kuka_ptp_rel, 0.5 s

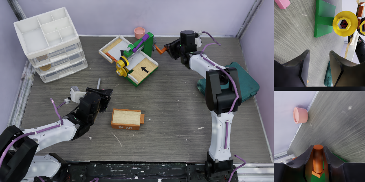R joints 10 127 91 2 -1 68, 591 -161 100, 81 17 -56, -44 -45 -78, 17. L joints -35 75 25 21 -23 -90, 319 121 111, 88 -14 -46, 41 -29 86, 36. Camera -153 4 980, 49 -1 -87, -1 -100 0

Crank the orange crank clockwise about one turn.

R: PTP_REL {A1 0.23, A2 0.66, A3 8.42, A4 -5.93, A5 -3.05, A6 0.31}
R: GRIP(1.3)
L: GRIP(35.4)
